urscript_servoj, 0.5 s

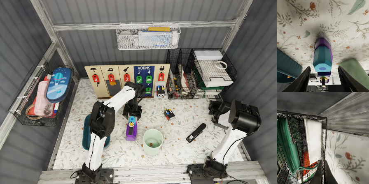R joints -29 119 40 54 -18 79, 437 -482 36, 91 -14 -40, -40 2 -92, 2. L joints -33 126 108 -84 4 -22, 307 92 88, -23 5 -97, -19 -98 -1, 62. Camera -112 57 900, 61 -1 -79, -4 -100 -2
servoj([-0.5068, 2.0711, 0.7061, 0.9407, -0.3123, 1.3817]) # right
rq_move(248) # right
servoj([-0.5714, 2.1956, 1.8784, -1.4735, 0.0649, -0.3850]) # left
rq_move(81) # left

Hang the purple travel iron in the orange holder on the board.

servoj([-0.2620, 1.8502, 0.5867, 0.8392, -0.0465, 1.3455]) # right
rq_move(240) # right
servoj([-0.5658, 2.1682, 1.7350, -1.3410, 0.0662, -0.4216]) # left
rq_move(105) # left
